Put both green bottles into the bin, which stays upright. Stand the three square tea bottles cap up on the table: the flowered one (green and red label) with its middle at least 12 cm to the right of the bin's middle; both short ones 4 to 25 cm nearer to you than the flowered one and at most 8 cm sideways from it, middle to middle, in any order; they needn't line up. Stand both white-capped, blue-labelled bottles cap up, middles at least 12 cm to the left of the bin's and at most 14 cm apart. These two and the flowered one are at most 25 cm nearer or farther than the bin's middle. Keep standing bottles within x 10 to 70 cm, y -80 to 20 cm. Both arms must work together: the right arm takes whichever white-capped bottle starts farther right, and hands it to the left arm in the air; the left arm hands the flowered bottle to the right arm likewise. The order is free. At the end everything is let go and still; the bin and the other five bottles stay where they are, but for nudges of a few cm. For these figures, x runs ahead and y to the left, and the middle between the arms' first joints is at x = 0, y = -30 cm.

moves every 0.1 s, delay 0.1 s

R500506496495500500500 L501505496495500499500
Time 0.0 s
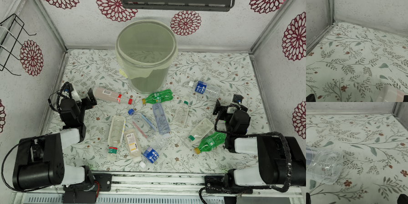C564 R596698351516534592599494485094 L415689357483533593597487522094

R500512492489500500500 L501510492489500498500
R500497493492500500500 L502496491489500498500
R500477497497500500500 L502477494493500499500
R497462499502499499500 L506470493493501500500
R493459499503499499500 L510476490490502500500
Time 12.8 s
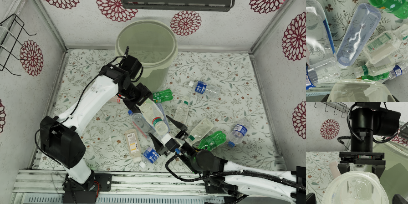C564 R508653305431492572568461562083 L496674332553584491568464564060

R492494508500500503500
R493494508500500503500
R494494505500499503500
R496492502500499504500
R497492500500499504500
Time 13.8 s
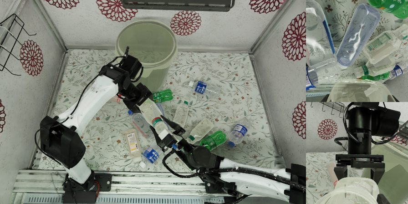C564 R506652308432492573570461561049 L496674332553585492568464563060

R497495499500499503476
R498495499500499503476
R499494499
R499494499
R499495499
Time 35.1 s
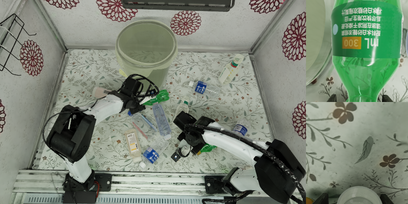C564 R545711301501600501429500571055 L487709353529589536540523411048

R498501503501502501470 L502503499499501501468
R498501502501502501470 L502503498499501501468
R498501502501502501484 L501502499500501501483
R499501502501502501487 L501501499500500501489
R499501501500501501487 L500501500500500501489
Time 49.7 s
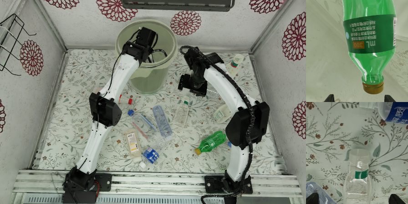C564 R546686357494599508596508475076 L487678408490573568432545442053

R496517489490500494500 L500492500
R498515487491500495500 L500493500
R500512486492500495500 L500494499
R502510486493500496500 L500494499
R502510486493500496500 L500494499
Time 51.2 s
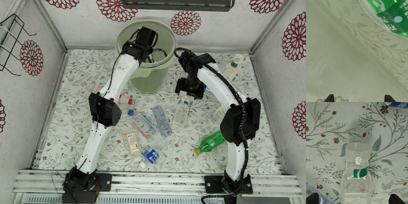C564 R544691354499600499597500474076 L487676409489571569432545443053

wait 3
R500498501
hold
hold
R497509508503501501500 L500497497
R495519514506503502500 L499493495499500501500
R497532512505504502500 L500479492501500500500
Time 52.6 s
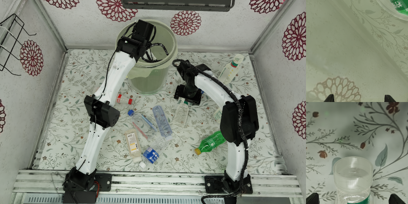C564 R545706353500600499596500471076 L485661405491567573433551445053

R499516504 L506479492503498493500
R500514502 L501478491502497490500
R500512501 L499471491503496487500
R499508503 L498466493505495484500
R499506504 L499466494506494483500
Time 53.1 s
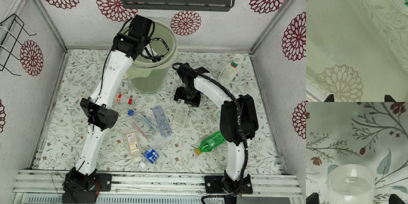C564 R545709353500600500596500471076 L485652402494565576440558446053

R499506503499500500460 L497471493504491482500
R499506502499500499460 L495476491502490481500
R500505500498500499467 L496478483500489481500
R502503497497500499480 L497478477499488481500
R503495494496500498481 L500478468498487481500
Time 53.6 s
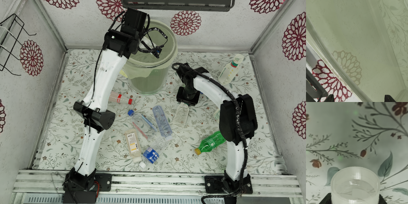C564 R545710353500600499596500471044 L483639398498562579459571443053

R504488491495500498481 L503480462497488480500
R504488491496500498490 L504490471497491485500
R502475501501499499490 L508497469496492486500
R499465510506497501490 L511497470497491486500
R498463514507497501490 L513496479499492487500
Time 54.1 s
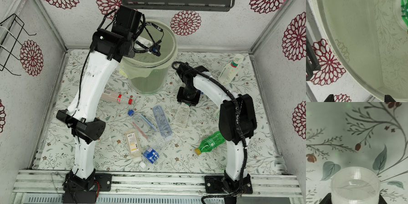C564 R546708352502600496596497471044 L480631383498565576480574436053

R503459516511496502490 L513497478499492486500
R510455517515494502490 L511503474497491487500
R513453517517494502490 L509504474497491488500
R518446522522494503490 L512504472498491487522
R523446525524494503490 L512508469497490487522
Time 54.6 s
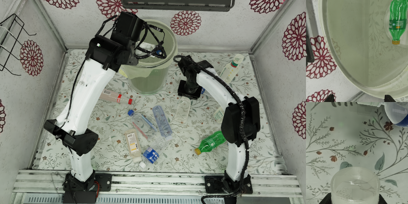C564 R546698358500600509597502475044 L482628371502567574496574433059

R523454523522495502490 L511510474497490488511
R523456525524494502490 L514513475498490488500
R524456526526494502490 L514519473497489488500
R520460523523494502490 L512520479497491490500
R521454527526494502490 L513520479498490489500
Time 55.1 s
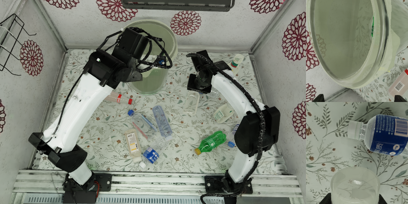C564 R555687364498595530598508480044 L485631356503572570512569429075

R521452529529494502490 L514521478499489488500
R519457524525495501490 L513520481499491490500
R521453525527495501490 L515520479500491490500
R522450527530494502490 L514521479500490489500
R520455523527495502490 L513521481500491491500
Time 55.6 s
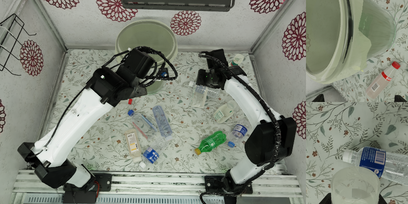C564 R563679370496586550598512487044 L487638345505574567525564427075

R521451524529494502490 L514522479499491490500
R520447525531493502490 L514523479500490490500
R516452521528493502490 L513522482500491491500
R520448520530493501490 L513523479500491491500
R522445519532492501490 L514524478500490490500
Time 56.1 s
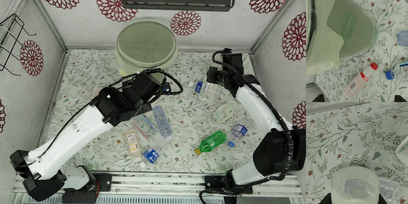C564 R573673375495575566599514491044 L490646334507576565535559427075

R519448515530493500490 L512522481500491492500
R524444512532493499490 L513523480500491491500
R527442510534492498490 L513524479500490490500
R524445507531492498490 L512524480500491492500
R529445504531493496490 L512523480499491491500
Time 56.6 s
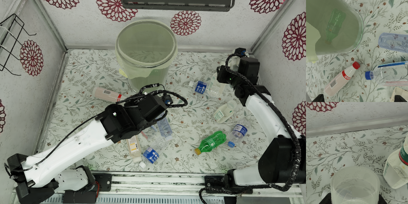C564 R583668378493558581599516498044 L494654323509577564546553429075

R529447500532493495490 L512524481500490491500
R529450496532493494490 L511525480500491491500
R533455492533495492490 L511526478499491491500
R533457491534496490490 L511527478499490490500
R528459489533496489490 L510525480500491490500
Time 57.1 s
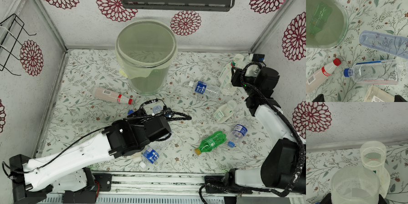C564 R601665376495537593599513501044 L497663312513578561556545431075

R527461488534497487490 L510528478499490490500
R526464487536497485490 L510530476499490489500
R521467489532498486490 L509525480499491490500
R518480490526498487490 L508527480499491490500
R515486489523499488490 L508527480499490489500
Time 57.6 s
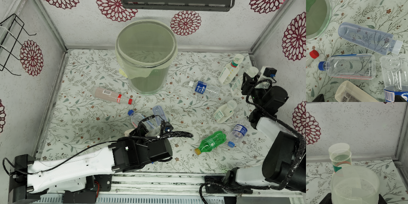C564 R613667371500516599600505499044 L500673301517579559565536433075

R512489489520499489490 L508526480499491491500
R509498491516499491490 L506528480499492492500
R505497494514499492490 L505526482499493493500
R502497495512498492490 L503528483500494495500
R501491495511498493490 L502520489500495496500
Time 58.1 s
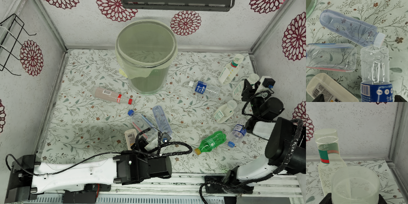C564 R618676368502506600600501498044 L502681292522579557572526436075

R500488496510498493490 L501516493501496498500
R500488496508498494490 L500514496502497500500
R499492497507498495490 L499515496502498502500
R499495497505498496490 L498515497502499503500
R500495497505498496490 L497515498503499503500
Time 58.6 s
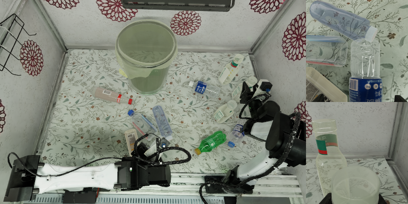C564 R619681368502504600600500498044 L502686287525580555575520437075

R500493497505498496490 L497515498503499504500
R500492497505498496490 L497515497503499504500
R500494497505498496490 L497514498503499504500
R500496497504498496490 L496514499503499504500
R500496497503498496490 L496513501503499505500
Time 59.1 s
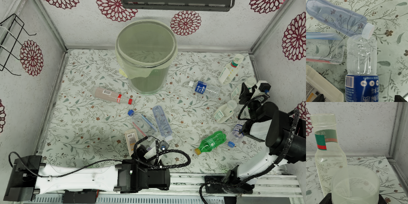C564 R619683368502504600600500498044 L502687285526579555575519437075

R500495497503499497490 L496512502503499505500
R500496497502499497490 L497511502503499505500
R500495497502499497490 L497511502503500505500
R500496497502499497490 L497511502503500505500
R500496497502499498490 L497509501502500504500
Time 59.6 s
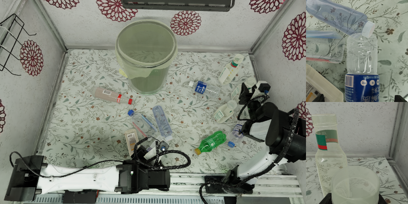C564 R618683368502503600600499498044 L502689285524580555575521437075

R500496498 L498505501
R500495499
R500496500
R500496500
R500496500
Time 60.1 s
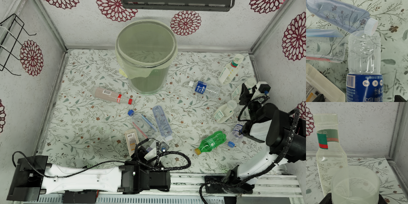C564 R619683367501503600600498499044 L502690286522579557575523438075

R500496500
R500496500
R500497500
R500497500
R500498500
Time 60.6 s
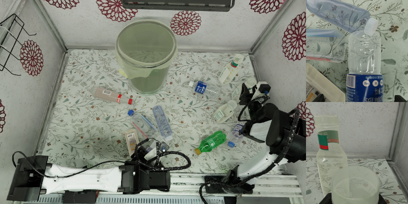C564 R618683367501502600600498499044 L502690286522579557575524438075

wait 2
L509507503501501496500
L519514507502501492500
L518525511502501494500
L516526512502501495500
L511520513502500496500
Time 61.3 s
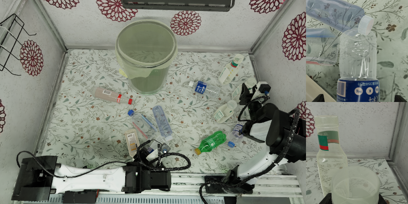C564 R618682367501502600600497499044 L504696286525578557574523437075

L509515511501500497500
L508511510501500497500
L505511509
L502510507500500499500
L502508506
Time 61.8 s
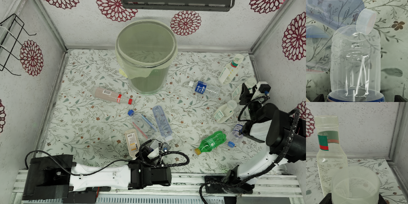C564 R618682367501502600600497499044 L505705289524578558574524437075

L503506505500499500500
L501507505
L499507505
L498507506500499500500
L499504505
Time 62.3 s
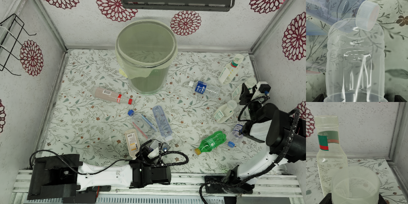C564 R618682367501502600600497499044 L504709290523578558574525438075

L501502504
L502500503
L501499503
L501500503499500500471
L501499503499500500471
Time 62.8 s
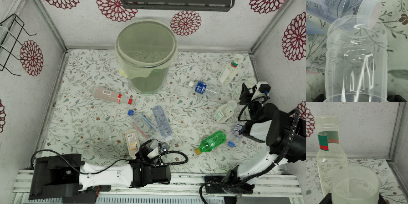C564 R618682367501502600600497499044 L504709291523578558574525438068

L501500502499500500484
L502499500499500500487
L502499500499500499488
L502499500499500499488
L502499500
L502499499
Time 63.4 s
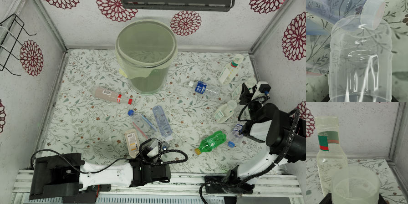C564 R618682367501502600600497499044 L504710292522578559575525438059

L502499499
L502499499
L502499499
hold
hold
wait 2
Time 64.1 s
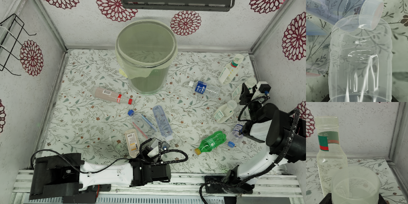C564 R618682367501502600600497499044 L504710291523578558574524438059

hold
R500500500500500500538 L495495498500499503490
R500500500500500500538 L490490496500499505490
R499501500500499500526 L490482494500499505490
R497503500499498500500 L492476492501500503490
R496502491497497501500 L489473491501502506490
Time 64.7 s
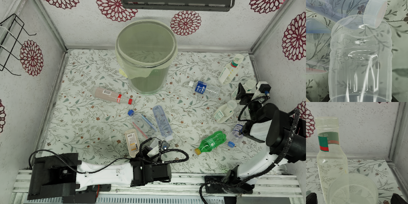C564 R618682367501501600600497499080 L503708291519580557574526438059

R494502483496496502500 L484475490500504511490
R495499470495497502500 L479473495500506514490
R496498463494498502500 L477470498499508516490
R497500463494498503500 L478471499499509516490
R497506470491497503500 L475469505498510517490
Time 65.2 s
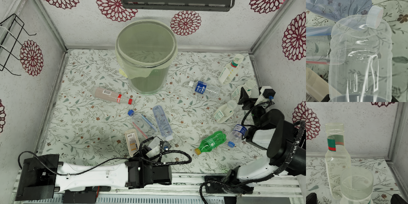C564 R618677357500501600600497500080 L501695289516582555568532434059

R497515476487496504500 L469470512498510519490
R496521483486496504500 L470475512498509518490
R495517491484495502500 L468477514497510519490
R495513499482493501500 L466480516495511521490
R497511502485494501500 L471485513496509517490
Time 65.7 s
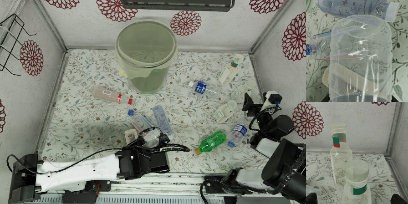C564 R618674350498508600600498503080 L493684294506585552556540427058

R496505508484492499500 L469488515495510518490
R492508512481491499500 L466491516494511520490
R492509510483492499500 L472493514495508517490
R486506511483491498500 L471495516495509517490
R478510512480489498500 L469498517493511518490
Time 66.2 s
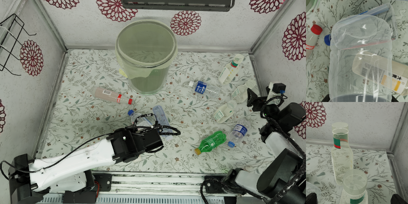C564 R619669354492521597599494509080 L483679303493588547543545422058

R479508512482489498500 L470499517493509517490
R479508511482489497500 L468500518493509517490
R478515510479489497500 L468500519492510517490
R476517511479489498500 L466501520492509517490
R476519510479489497514 L465500521491509517490
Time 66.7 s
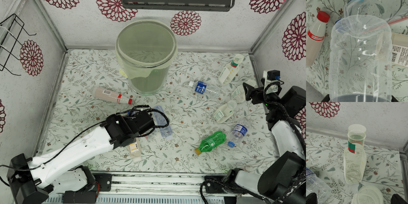C564 R612664360481535592597490524080 L471679311479589541530546416058

R476523506478490497514 L464500520491510517490
R476523506478489496507 L461499522491509517490
R482522502482492497500 L472499514493508513490
R482522501483492497500 L472498515493508514490
R480523500482491496500 L469498516493508515490
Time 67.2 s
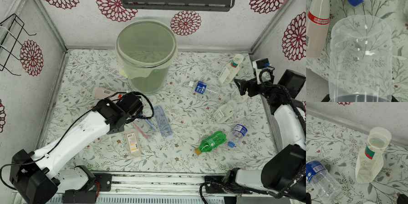C564 R604664365473550582592490537093 L459680320467588534519541411058

R476519504481489495500 L461498521492506516490
R473519503481488494500 L456498522491506518490
R472522500480487494500 L457497523490507519490
R474525497480487494500 L461497521491508518490
R474528496480486493500 L460497520490508518490
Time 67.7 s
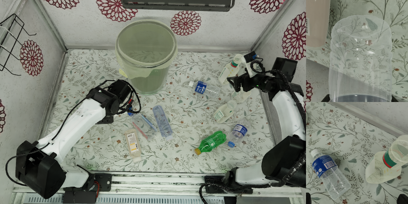C564 R596664369467563570586489550093 L444680329454585526509534406058

R474529494480486492500 L459497521490508519490
R477528493481487492500 L463496520491507517490
R477529492481486491500 L463497521490508518490
R479531492481484491500 L462496521489508519490
R482530492482486492500 L467496518491507518490
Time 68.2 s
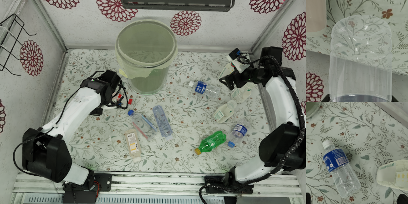C564 R587668371464576554576489565093 L431680337441578520499524403058

R482534490481484491500 L465498519491507518490
R482536488481483489500 L464499521490507519490
R485531489483485491500 L470499518492505516490
R485535487482484490500 L471504518492504515490
R487538486481482489500 L473508517493503514490
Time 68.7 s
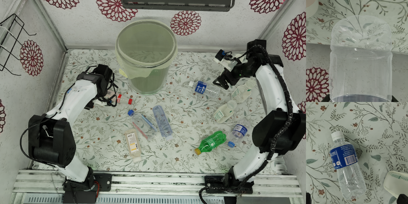C564 R581675373465586538562491578093 L418682345429568516490513401058

R490533487484485491500 L478506513495502511490
R490536487483484491500 L483512511497502509490
R493535488483485490500 L489514509499502507490
R494530491485486492500 L492515506499501506490
R494528489486489494500 L493519498496500506490
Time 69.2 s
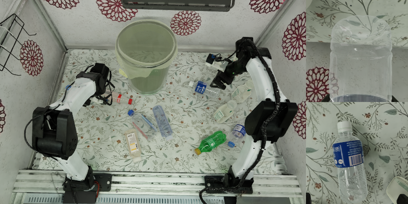C564 R578682375471593524547492588093 L413686351424563516488510401058

R496524487487492496500 L494518493494500505490
R496520489489494497500 L494517491494500505490
R495519490490494497500 L495515491494500504490
R495520490490495498500 L495514491494500504490
R495521490490495498500 L495513491494500504490
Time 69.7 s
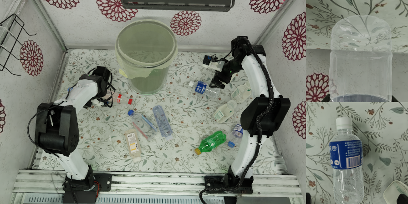C564 R578685377474595519541493591093 L412692350423562514487507401058

R495521490490495498500 L495513490494500504490
R495520491490495498500 L495514489494500504490
R495519490490496499500 L495511490495500504490
R495518488490497499500 L495508491495500504490
R495517486490497499500 L495505493496500504490
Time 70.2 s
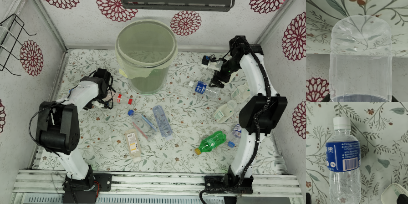C564 R578686378475595518539493592093 L412695350423562513487505401058

R495516486490497500500 L495505493496500504490
R495516486490497500500 L495505493496500504490
R495516487490497500500 L495505492495500504490
R495514488491498500500 L496504493496500504490
R496509491494498500500 L497502495497501503490
